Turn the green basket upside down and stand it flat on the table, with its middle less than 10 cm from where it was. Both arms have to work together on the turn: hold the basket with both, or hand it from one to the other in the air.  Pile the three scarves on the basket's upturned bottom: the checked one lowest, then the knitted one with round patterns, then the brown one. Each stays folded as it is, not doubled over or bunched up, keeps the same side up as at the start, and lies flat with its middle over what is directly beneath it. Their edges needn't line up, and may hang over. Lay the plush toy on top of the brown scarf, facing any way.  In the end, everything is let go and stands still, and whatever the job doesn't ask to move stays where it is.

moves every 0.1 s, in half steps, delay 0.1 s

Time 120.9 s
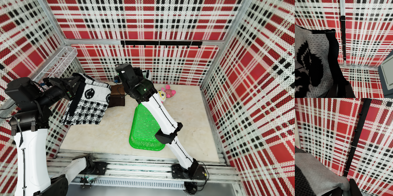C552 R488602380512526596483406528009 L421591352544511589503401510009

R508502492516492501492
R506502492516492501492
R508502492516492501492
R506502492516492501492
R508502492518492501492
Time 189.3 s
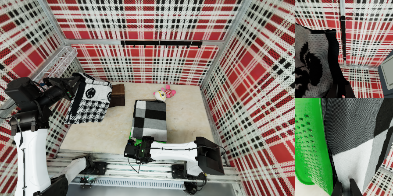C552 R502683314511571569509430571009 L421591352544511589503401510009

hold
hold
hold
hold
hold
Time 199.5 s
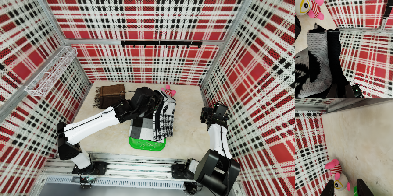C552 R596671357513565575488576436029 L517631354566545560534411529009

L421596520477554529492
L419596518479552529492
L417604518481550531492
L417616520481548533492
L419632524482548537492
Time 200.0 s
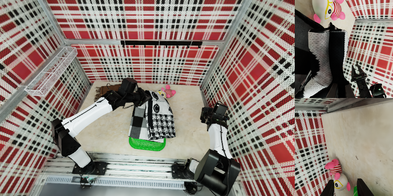C552 R596671357513565575488576436029 L500644365571559539553419526009

L417646526478548539492
L417638524478546537492
L419622520480544535492
L428602507483540531492
L438590497481536529492
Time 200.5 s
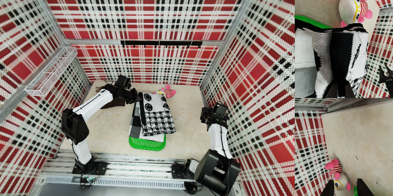C552 R596671357513565575488576436029 L485665377565573521571432517009

L449582484481532527492
L457574478479528525492
L463566472479520521492
L467558469477516519492
L470550465477510515492
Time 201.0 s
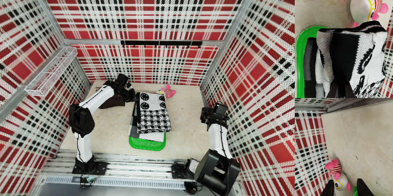C552 R596671356513565575488576436029 L480672381560579514579438506009

L476544465477508513492
L476544463477504513492
L478544463474504511492
L478544463474504511492
L478544463474504511492
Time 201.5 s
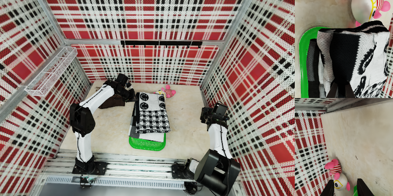C552 R596671356513565575488576436029 L480672381560579513579439504009

L480540465476502511493
L485532467478502511493
L487526471482502509493
L491520474486500507493
L493514480490500506493
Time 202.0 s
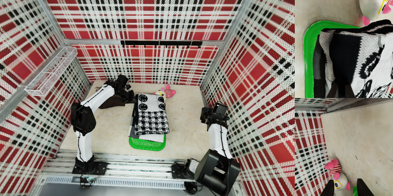C552 R596671356513565575488576436029 L478675378558581507581442507009

L495512486492500504493
L496510490494500502493
L498508494
L500506498
L500506498
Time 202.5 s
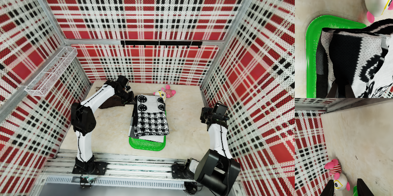C552 R596671356513565575488576436029 L477676376556582504582443509009

L500506500
hold
hold
hold
hold
R491500514502496500500 L500498502502500500523
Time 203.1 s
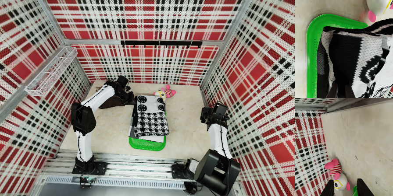C552 R596671356513565575488576436029 L477677376556583503582444510009

R483502529502492498500 L500498502502500500523
R461508566504480494500 L500496502502500500518
R440504601508470492500 L500490506
R428498629513464487540 L498472506
R428484643519462485540 L496458506
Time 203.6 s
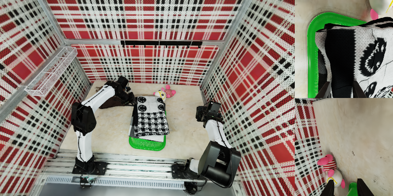C552 R586680366501569572497572431047 L477678375555583501583445510031

R431480649523462483522 L484432507506500500500
R431484649525462483500 L472410509510502500500
R426492647525462485500 L437416517526516509500
R422496646525460485500 L407434518539530520500
R426496633523462487500 L377468523558554537523
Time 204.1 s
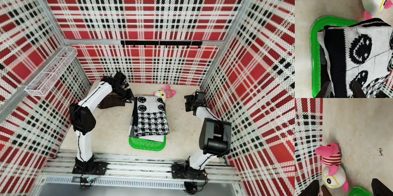C552 R572686392488566575519575437069 L470670378553585504585447501031

R427494623524462491500 L359482530576572549523
R446484588520472493500 L355496536585590560513
R461480562518480495500 L356504540587600568500
R474476535514488497500 L368516556583608574500
R481472527512492499500 L375530564578612581500
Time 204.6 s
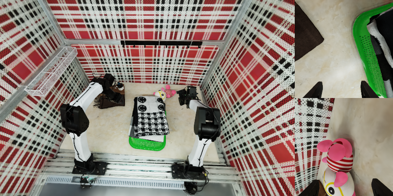C552 R565689407480562576531577445069 L443680380527595514582485444054

R483474521510492500500 L385542569568610583500
R483476519510494502500 L391548573560606585500
R485480519508494502500 L411530574553590574500
R485480517508494502500 L429512573547574562500
R487482517508496502500 L457480568540548540500
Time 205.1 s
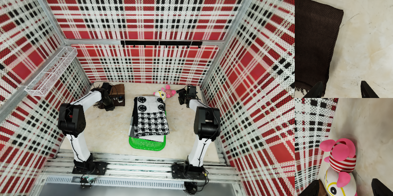C552 R564687408479561577532579447069 L424699384497596526528526408054

R490488510506496500500 L476462557533526523500
R494494506 L490454546526512509500
L496458534520504503500
L497460526516500501500
L497462522516498499500
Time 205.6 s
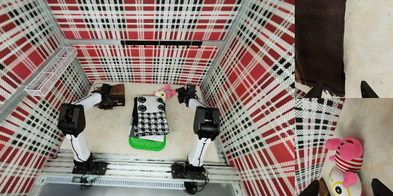C552 R562686410477558578533580450069 L421699389492594534513535407054

L497464520514496497500
L499466518512496497500
L501470512510498498500
L502478510506498498500
L502486508
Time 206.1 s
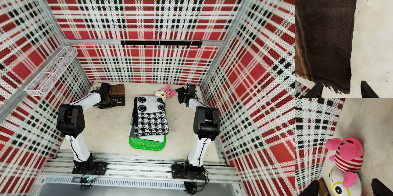C552 R562686410477558578533580450069 L421696391492592539514540409054

L502494504
hold
L500504496
L500504496
L500504498
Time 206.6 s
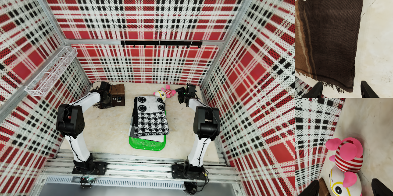C552 R562686410477558578533580450069 L421694392492591540514541410054

L500504498
L500504498
L500504496
L502504498
L502502498
L502502498
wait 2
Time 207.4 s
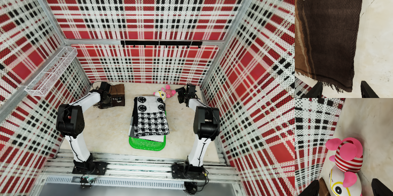C552 R562686410477558578533580450069 L421695391492591540515540410054

hold
R500510508 L500510508
R499516518 L499520514
R496534538500502500500 L497544520
R492544554 L497572526
R489546561 L497588520
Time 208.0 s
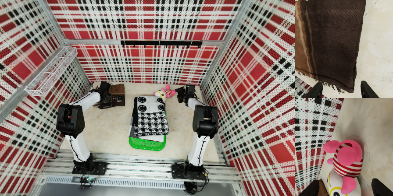C552 R562691415477559577533580449069 L420696393492591541515541410054

R487542559 L499590512
R490528546 L500574504
R494514538502506502500 L500564500
R497504524502506502474 L500552500
R501498514502506502474 L498546496
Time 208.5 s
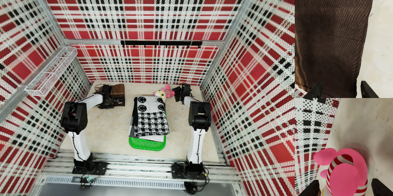C552 R559698424476559577534579450058 L421705396492591541516542411054

R502500506500506502460 L498542494496504502485
R502502504500504502473 L498540492494504502485
R502502504500504502467 L498540490494504502474
R500502502500504502472 L497540488494504502482
R500500502500504502472 L497540488494502502469
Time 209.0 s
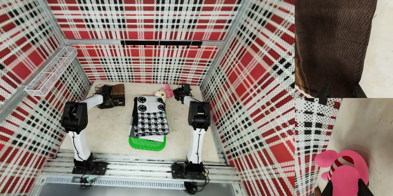C552 R559698424477559577533580449029 L421706396493590542516543411022

R502500502500504500472 L498532492494502502478
L498518496496502502492
L498512496498500500492
L498512496498500500492
L498510496
